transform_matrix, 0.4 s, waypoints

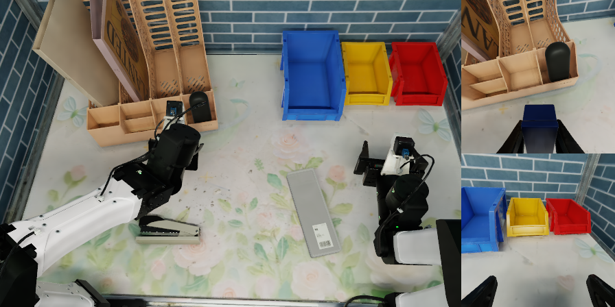R 365 -329 109, 97 -15 -18, -14 -99 8, 88. L 370 147 138, 81 7 -58, 0 -99 -11, 30. Camera -26 -11 837, 45 5 -89, 3 -100 -4
right matrix: 0.188 -0.141 0.972 0.365 0.048 -0.987 -0.153 -0.329 0.981 0.075 -0.179 0.109; gripper: 0.088
left matrix: 0.580 0.004 0.815 0.370 -0.089 -0.994 0.068 0.147 0.810 -0.112 -0.576 0.138; gripper: 0.030

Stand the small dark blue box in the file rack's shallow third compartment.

left matrix: 0.275 0.134 0.952 0.405 -0.001 -0.990 0.140 0.171 0.962 -0.039 -0.272 0.165; gripper: 0.025
